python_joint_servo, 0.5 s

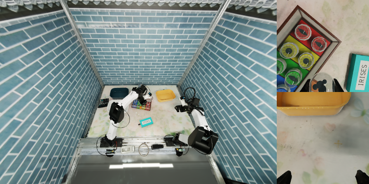R joints -26 73 51 -38 -20 -31, 301 -388 135, 57 10 -81, 18 -98 1, 93. L joints -36 122 114 -66 18 23, 347 -17 139, 2 -39 -92, -89 -43 16, 31. Camera -107 61 891, 63 -1 -77, -1 -100 1
right.servo_j([-0.459, 1.265, 0.894, -0.667, -0.341, -0.549])
right.gripper.move(0.093)
left.servo_j([-0.637, 2.135, 1.981, -1.154, 0.310, 0.404])
left.gripper.move(0.031)

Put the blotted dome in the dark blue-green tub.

left.servo_j([-0.476, 2.099, 1.977, -1.158, 0.372, 0.376])
left.gripper.move(0.021)
